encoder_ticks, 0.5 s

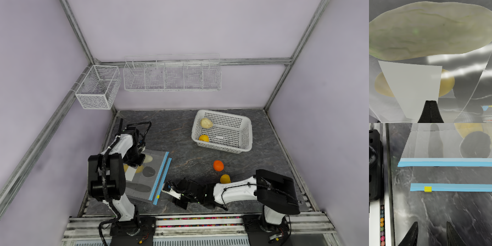R joints 75 104 50 10 0 0, 117 134 55, 19 71 -68, 97 -26 0, 38. L joints 3 98 66 -64 -4 17, 269 330 66, -12 7 -99, -26 -97 -3, 0. Camera -116 78 886, 64 -2 -77, -2 -100 0
2900,3230,2621,2163,2050,2051,38,2084,3164,2795,1324,2002,2247,0

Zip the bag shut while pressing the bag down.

2910,3326,2702,2176,2058,2059,38,2092,3180,2774,1347,2016,2257,0
